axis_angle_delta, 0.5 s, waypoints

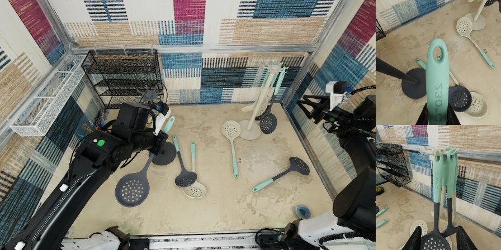R 428 -394 335, 79 60 -7, 61 -80 -1, 39. L 298 137 311, 60 -40 -70, -56 -83 -1, 18. Camera -47 57 795, 63 -1 -78, -3 -100 -1

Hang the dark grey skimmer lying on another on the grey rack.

right position: 0.0 0.0 0.0; rotation: 0.48 0.81 0.34 0.2; gripper: 4.0
left position: -0.2 7.1 9.2; rotation: -0.67 -0.74 0.10 36.1; gripper: 0.0
